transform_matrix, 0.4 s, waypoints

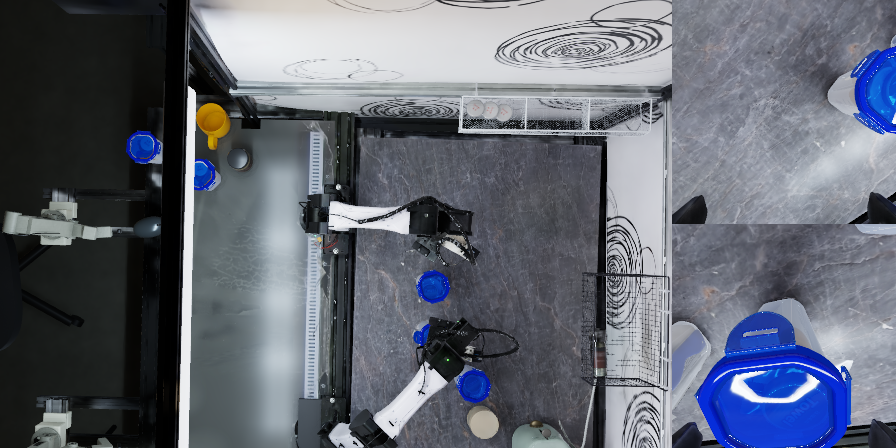R 267 -18 165, 1 3 -100, -20 -98 -3, 94. L 276 260 235, 29 -21 -93, -57 -82 1, 94. Camera 23 256 2016, -1 2 -100, 100 2 -1
right matrix: 0.980 -0.201 0.007 0.267 -0.201 -0.979 0.028 -0.018 0.002 -0.029 -1.000 0.165; gripper: 0.094
left matrix: 0.766 -0.573 0.292 0.276 -0.533 -0.819 -0.212 0.260 0.360 0.007 -0.933 0.235; gripper: 0.094

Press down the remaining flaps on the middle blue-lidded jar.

right matrix: 0.845 0.533 0.028 0.267 0.533 -0.846 0.030 -0.023 0.039 -0.010 -0.999 0.174; gripper: 0.095
left matrix: 0.766 -0.573 0.291 0.275 -0.533 -0.819 -0.212 0.260 0.360 0.007 -0.933 0.235
